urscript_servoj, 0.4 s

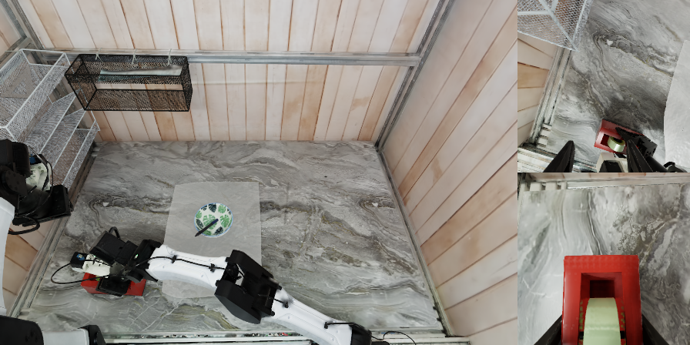R joints 71 153 136 -32 -9 -12, 195 331 49, 6 66 -75, 100 -8 1, 56. L joints 18 77 85 -74 0 0, 280 396 256, 39 12 -91, 30 -95 0, 47. Camera -115 -61 877, 63 -2 -77, -2 -100 2
servoj([1.2345, 2.6730, 2.3713, -0.5508, -0.1619, -0.2021]) # right
rq_move(100) # right
servoj([0.3111, 1.3446, 1.4821, -1.2869, 0.0005, 0.0074]) # left
rq_move(125) # left

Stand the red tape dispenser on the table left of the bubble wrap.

servoj([1.2192, 2.6731, 2.3487, -0.5245, -0.2086, -0.2328]) # right
rq_move(0) # right
rq_move(122) # left
